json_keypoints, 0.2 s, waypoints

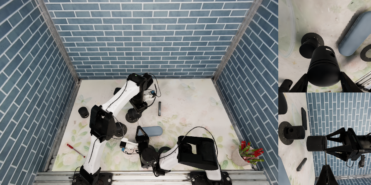R 225 59 152, 98 18 1, -1 -1 100, 2. L 344 69 165, 4 3 -100, -85 -53 -5, 56. Camera -130 62 889, 64 0 -77, -1 -100 0
{"right": {"points": [107.2, 37.1, 150.3, 225.2, 59.4, 140.7, 225.0, 59.1, 162.5]}, "left": {"points": [339.5, 65.0, 285.3, 312.2, 48.7, 163.5, 376.7, 88.8, 167.4]}}

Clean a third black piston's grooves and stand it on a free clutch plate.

{"right": {"points": [121.1, 52.5, 141.2, 241.1, 51.1, 131.2, 241.1, 51.4, 151.2]}, "left": {"points": [339.9, 64.7, 282.6, 321.4, 60.0, 162.8, 354.7, 71.5, 162.4]}}
